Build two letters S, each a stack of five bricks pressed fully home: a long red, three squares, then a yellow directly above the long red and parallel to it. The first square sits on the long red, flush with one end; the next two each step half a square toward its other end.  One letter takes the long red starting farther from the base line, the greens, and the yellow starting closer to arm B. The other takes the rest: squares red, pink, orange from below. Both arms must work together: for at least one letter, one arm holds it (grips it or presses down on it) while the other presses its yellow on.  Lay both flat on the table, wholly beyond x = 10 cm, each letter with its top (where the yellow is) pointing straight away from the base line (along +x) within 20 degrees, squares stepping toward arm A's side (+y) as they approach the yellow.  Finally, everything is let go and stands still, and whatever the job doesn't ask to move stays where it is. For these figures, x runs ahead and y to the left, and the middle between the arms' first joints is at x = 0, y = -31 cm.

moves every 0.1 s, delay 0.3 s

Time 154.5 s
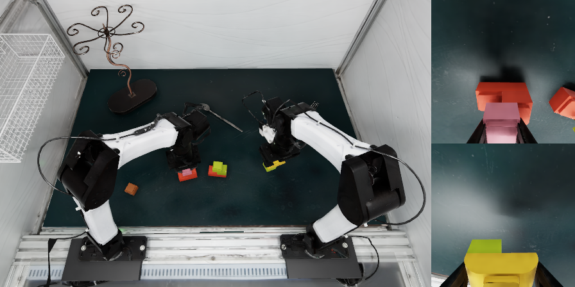C560 R545693345500600499593500536063 L471702344499600496596502526031

L501500504
L501500504
L502499504502500500515
L502498504502500500515
L502498503502500500514
L498494497
L495482492498500502500
L494471490497501502500
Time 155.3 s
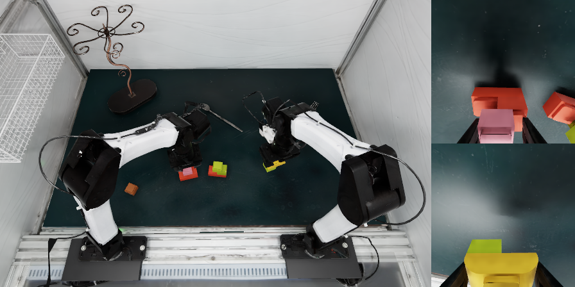C560 R545693345500600499593500536063 L473703347501600501596499526044

L500462488506503505506
L505456485515505507506
L509456480526508509510
L513458478532509510507
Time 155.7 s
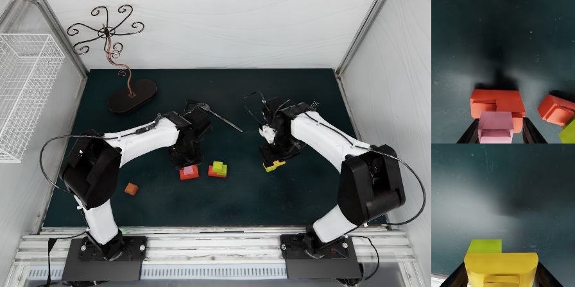C560 R545693345500600499593500536063 L474701349501600503596498526047

L509465482537507510511
L508468490540506510508
L508467494542505508511
L510462497544505505507
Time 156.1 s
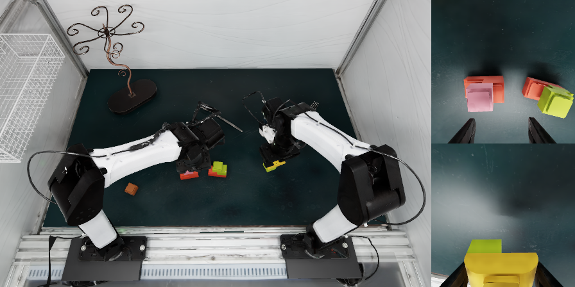C560 R545693345500600499593500536063 L481691342497595531599499512059

L512459498546505502511
L512456498547506500508
L513455498547506498511
L515453498547506497507
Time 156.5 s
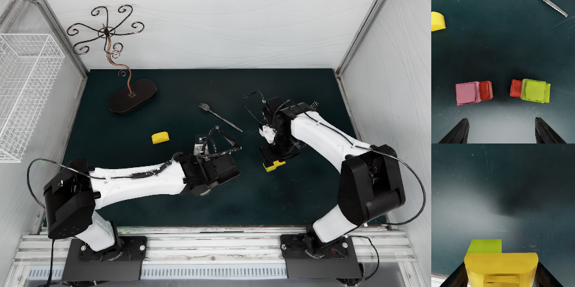C560 R545693345500600499593500536063 L488687338497576566600503501072

L516456497544506496509
L516459497540505495506
L512483498530503495500
L509506498521501495500
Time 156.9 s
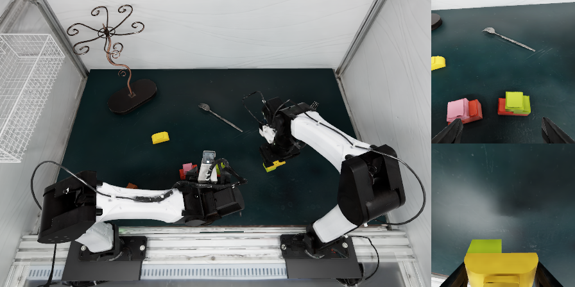C560 R545693345500600499593500536063 L494682336507542591599503491085

L507529498513500496500
L505538497508500496500
L506535498505500494500
L507531499503501493500
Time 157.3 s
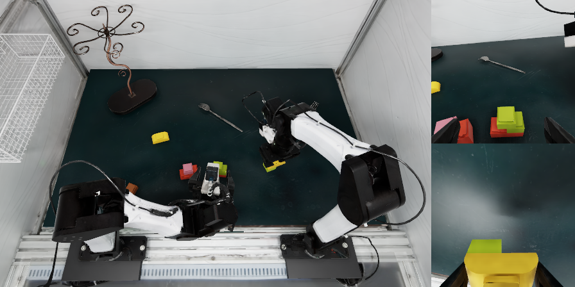C560 R545693345500600499593500536063 L495688336511519598599506488088

L508519502502501493500
L508511505502501495500
L509500503501501496500
L509495502501501497500
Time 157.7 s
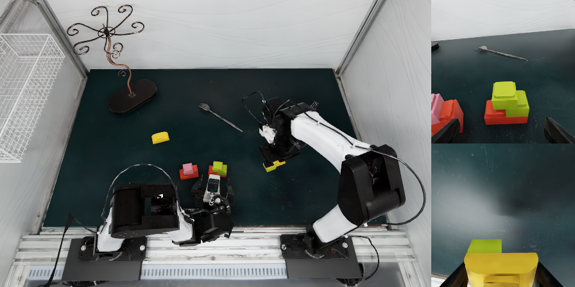C560 R545693345500600499593500536063 L496703336511516598599505488088

L509493500
L507496499
L506497498
L505498498
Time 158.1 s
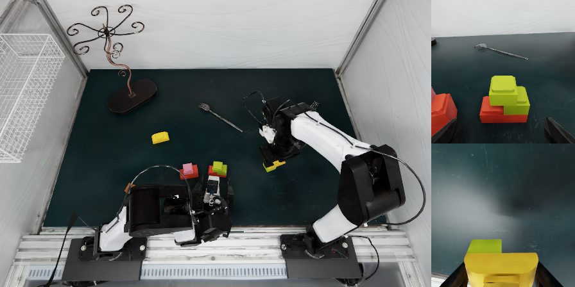C560 R545693345500600499593500536063 L497703337511514598599500489088

L505499498
L504499498
L503499499
L502499499
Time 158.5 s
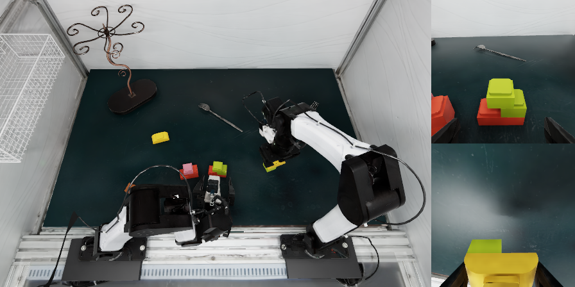C560 R545693345500600499593500536063 L497703337511513598599500489088

L501498499
L501497500
L501497500
L501497500
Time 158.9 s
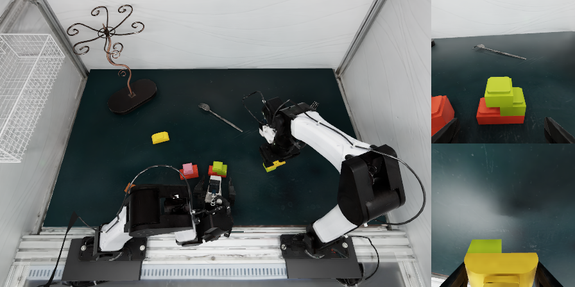C560 R545693345500600499593500536063 L498704337512514598599503488088

L500498500
hold
hold
hold
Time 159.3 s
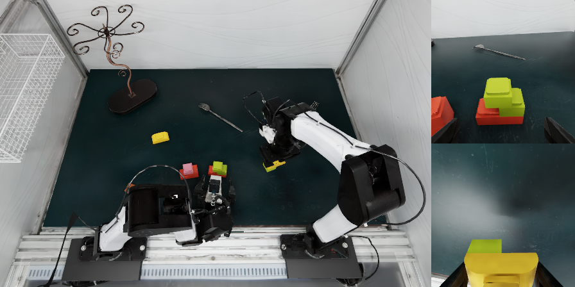C560 R545693345500600499593500536063 L498703337512514598599502488088

L502502505500498499500
L505504511500496499500
L506505516500497499500
L502508519
L497513518499498503500
L498513516499500504500
L501510512
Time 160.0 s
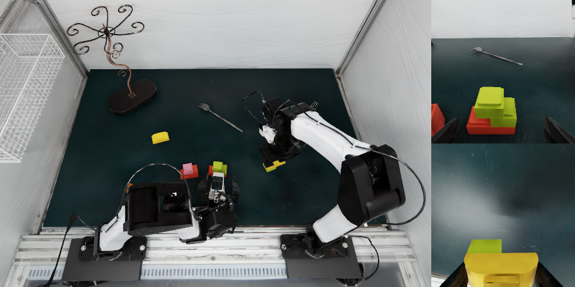C560 R545693345500600499593500536063 L500701341510513599599498490088

L501509509
L501509506
L500509503
L499509502
